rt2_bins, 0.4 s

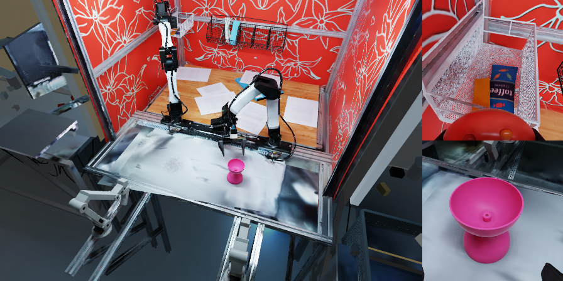R -224 -122 97, -84 -38 -39, -41 91 -1, 95. L 437 501 451, 92 19 -35, 23 -97 6, 64. Camera -1101 -305 1031, 68 24 -69, 33 -95 0

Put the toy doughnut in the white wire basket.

0 128 127 128 127 129 127 0 165 138 118 128 132 126 193
